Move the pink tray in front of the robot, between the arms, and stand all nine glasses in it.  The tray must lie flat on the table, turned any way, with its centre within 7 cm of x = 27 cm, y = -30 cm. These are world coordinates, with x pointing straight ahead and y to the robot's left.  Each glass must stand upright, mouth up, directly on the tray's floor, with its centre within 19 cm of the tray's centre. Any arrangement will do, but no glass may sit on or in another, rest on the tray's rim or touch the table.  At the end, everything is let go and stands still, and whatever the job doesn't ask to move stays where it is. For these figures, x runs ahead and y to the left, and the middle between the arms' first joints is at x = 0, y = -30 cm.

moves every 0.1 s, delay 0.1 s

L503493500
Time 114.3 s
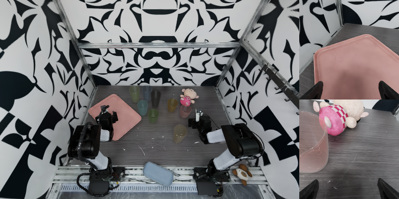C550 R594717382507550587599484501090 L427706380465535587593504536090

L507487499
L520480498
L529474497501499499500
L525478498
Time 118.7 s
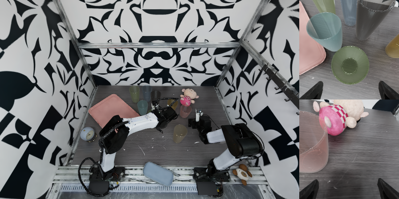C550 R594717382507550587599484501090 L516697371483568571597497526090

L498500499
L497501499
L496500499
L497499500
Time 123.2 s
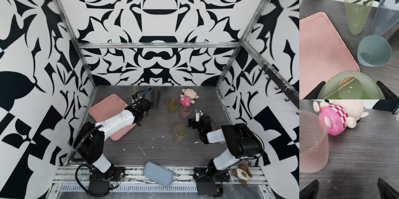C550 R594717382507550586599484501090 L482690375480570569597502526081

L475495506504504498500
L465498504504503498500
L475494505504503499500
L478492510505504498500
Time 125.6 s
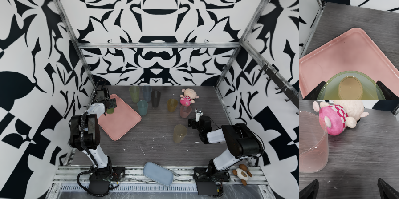C550 R594717382507550586599484501090 L427701400485572568598500522081

L492484526507503500500
L493485525507502501500
L494486522507502501500
L493487522506501501500
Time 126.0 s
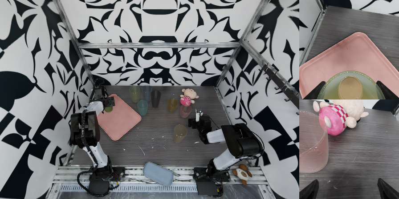C550 R594717382507550586599484501090 L424701403486572568598500520081

L492486522507501500500
L491485523507501500500
L493485521507501500500
L496485520506501501500
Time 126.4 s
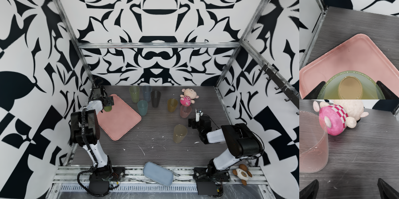C550 R594717382507550586599484501090 L422701405486572568598499520081

L498486518506501501500
L499486517506501501500
L499487515506501500500
L499487515506501500500
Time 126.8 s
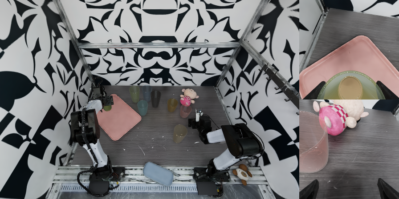C550 R594717382507550586599484501090 L422701406486571569598500520081

L499486515506501500500
L499488513506500501500
L499490510505500501500
L500495506
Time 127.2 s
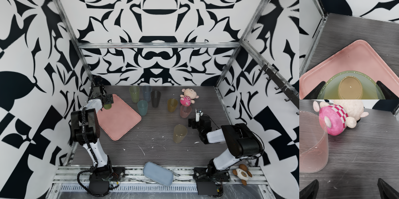C550 R594717382507550586599484501090 L421698409487568572598499519081

L500497503
hold
hold
hold
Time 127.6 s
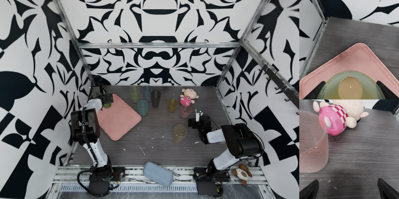C550 R594717382507550586599484501090 L421698410486567573598499519081

hold
L500507499
L499513498499500500500
L498523496
L498533494
L499534492496500499500
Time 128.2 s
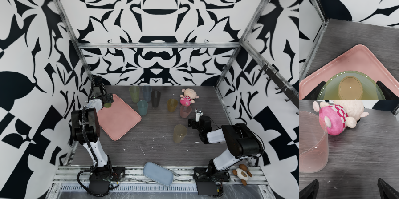C550 R594717382507550586599484501090 L421700411486566574598499519081

L499531492496500499500
L499519493
L499512493
L499511492
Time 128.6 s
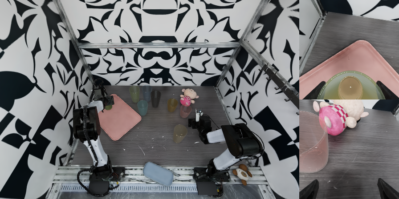C550 R594717382507550586599484501090 L421705411486567573598499519081

L499512491
L500512490
L500510491
L500505495499500500514
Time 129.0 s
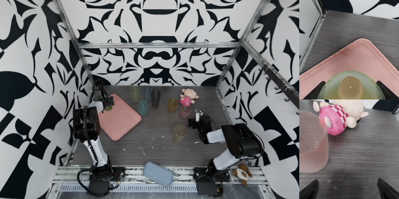C550 R594717382507550586599484501090 L421707409486568572598499520081

L500501498500500500509
L500499499500500500507
hold
hold
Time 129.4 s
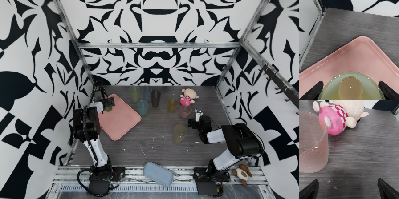C550 R594717382507550586599484501090 L421708409487568572598499520090

hold
L501492496
L502486494
L502476491
L503467489
L505460489499503501500
L507457490499505501500
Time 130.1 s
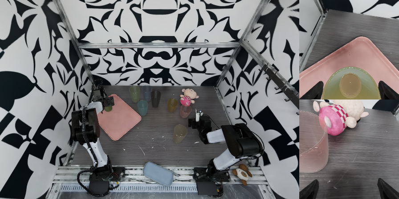C550 R594717382507550586599484501090 L421701406487568572598499519090

L519463490498508500500
L532469489497510500500
L537477488496510500500
L544482488496511500500
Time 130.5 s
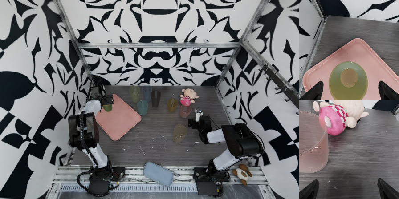C550 R594717382507550586599484501090 L425694404490569571599500514090

L546484488497511500500
L547484487497511500500
L535487489497509500500
L535491487496509500500
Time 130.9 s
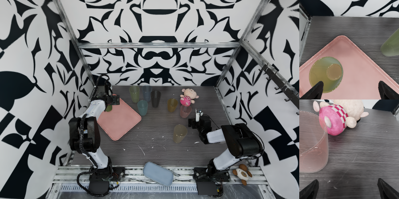C550 R594717382507550586599484501090 L440690400500571570600500500090

L537493486496509500500
L544490485496511501500
L537489487497509501500
L535490486497509501500
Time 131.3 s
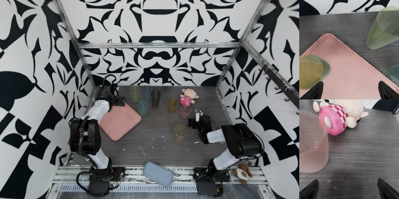C550 R594717382507550586599484501090 L452689397507574567599500489090

L536491486497509501500
L541489485497510501500
L534489488498508501500
L533488488498507501500
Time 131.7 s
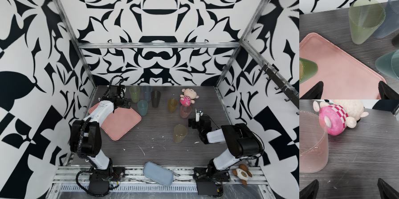C550 R594717382507550586599484501090 L464689393514576563598499479090

L535488489498507501500
L541487488498508501500
L534487490499507500500
L529492490499505500500
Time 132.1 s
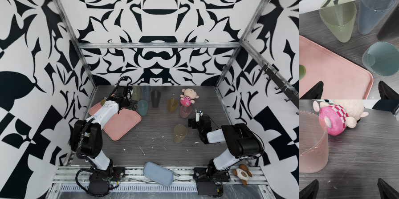C550 R594717382507550586599484501090 L476688389520578560595500468090

L525497491498503500500
L525498491498503500500
L525499492498503500500
L520500494498502500500
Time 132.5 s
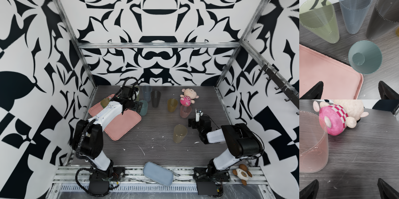C550 R594717382507550586599484501090 L483688387524578558593499463090

L514500496
L510503497
L508505498498499501500
L507508499
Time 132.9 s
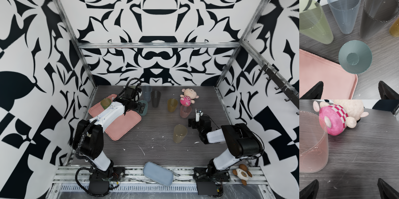C550 R594717382507550586599484501090 L486688385525578557592499461090

L508510499
L508512499
L507512499498499501500
L505511499
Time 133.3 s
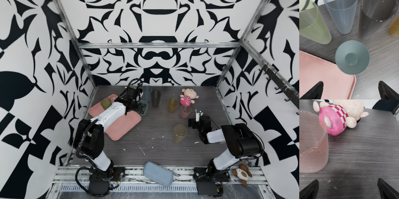C550 R594717382507550586599484501090 L488689385525578557592499460090

L503510499
L503509499
L503509498
L503509498
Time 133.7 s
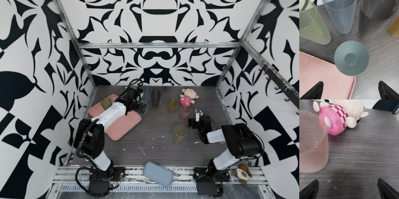C550 R594717382507550586599484501090 L488690385525578557592499460090

L502508498
L500505499
hold
hold
